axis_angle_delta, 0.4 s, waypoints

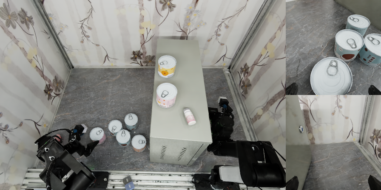R 355 -327 163, 99 -12 -8, -12 -99 -3, 94. L 186 310 94, 67 -56 -49, -63 -78 3, 93. Camera -118 14 926, 56 3 -83, 3 -100 -2

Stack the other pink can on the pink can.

right position: 0.0 0.0 0.0; rotation: 0.56 -0.64 0.53 0.1
left position: 2.8 -1.3 -0.5; rotation: 0.75 -0.13 0.65 1.7; gripper: 9.4
